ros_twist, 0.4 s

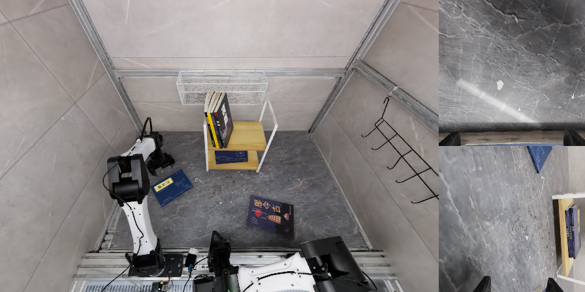R 78 83 92, 83 26 -50, 54 -14 83, 43. L 418 364 44, 0 0 -100, 60 -80 0, 85. Camera -50 65 801, 65 0 -76, 0 -100 0

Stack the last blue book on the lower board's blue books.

right_twist: {linear: {x: -0.046, y: 0.004, z: -0.036}, angular: {x: -0.17, y: 0.06, z: 0.12}}
right_gripper: {position: 0.044}
left_twist: {linear: {x: 0.000, y: 0.000, z: 0.000}, angular: {x: 0.00, y: 0.00, z: 0.00}}
left_gripper: {position: 0.085}
